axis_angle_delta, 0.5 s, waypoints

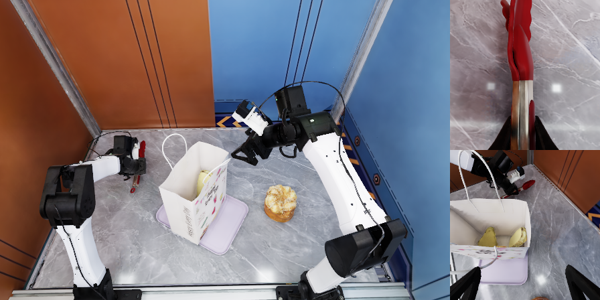R 334 -111 347, 36 69 -62, 88 -47 -1, 94. L 494 307 35, 55 1 -84, 3 -100 0, 19. Camera -141 -59 863, 66 0 -75, -2 -100 -1

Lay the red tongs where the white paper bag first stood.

right position: 0.0 0.0 0.0; rotation: 0.68 0.27 0.68 0.1
left position: -0.1 0.0 -1.7; rotation: 0.58 0.72 0.38 0.2; gripper: 0.0
